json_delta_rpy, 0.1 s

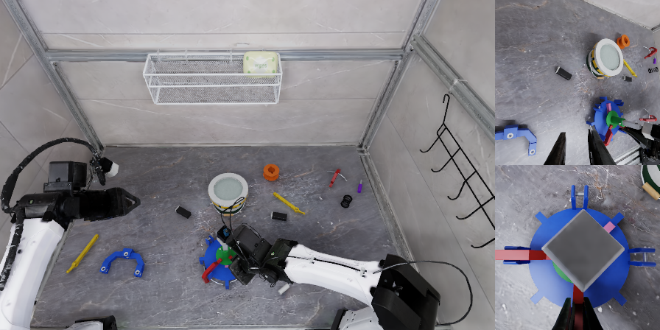R 197 -33 85, 34 38 -86, 74 -67 0, 10. L 297 250 248, 53 -42 -74, -8 -89 45, 20. Camera -120 -51 885, 65 -1 -76, -2 -100 0

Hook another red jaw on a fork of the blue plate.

{"right": {"position": {"x": -0.2, "y": 0.6, "z": 0.9}, "rotation": {"roll": 0.2, "pitch": -0.1, "yaw": 0.0}, "grip": 0.00}}
